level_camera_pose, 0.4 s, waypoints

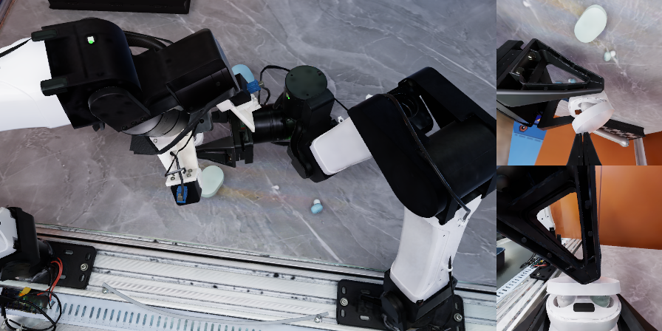R -85 559 314, -99 0 -16, -16 1 99, 59. L -89 510 313, 11 88 46, -97 20 -14, 0. Camera 701, 0 91 42, 100 0 0
R479640328401500484484501599059 L478627328511588546403520486000

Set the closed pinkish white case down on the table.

R479640328401500484484501599046 L479632328510588546403520484000
